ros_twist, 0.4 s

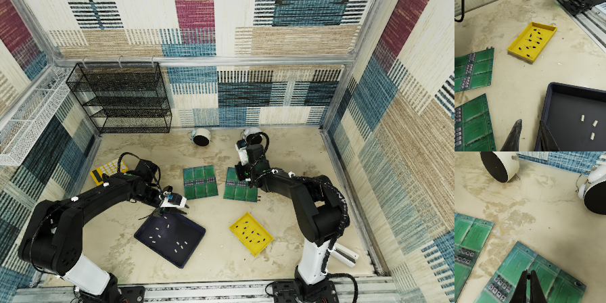R 455 -126 83, 69 33 -64, 40 -91 -3, 4. L 251 85 110, -12 -80 -58, -94 28 -20, 19. Camera -127 -61 884, 63 -1 -77, -3 -100 -1

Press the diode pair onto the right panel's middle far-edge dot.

right_twist: {linear: {x: 0.025, y: -0.030, z: -0.045}, angular: {x: 0.00, y: 0.00, z: -0.19}}
right_gripper: {position: 0.000}
left_twist: {linear: {x: -0.017, y: 0.039, z: -0.010}, angular: {x: 0.29, y: -0.14, z: -0.07}}
left_gripper: {position: 0.018}
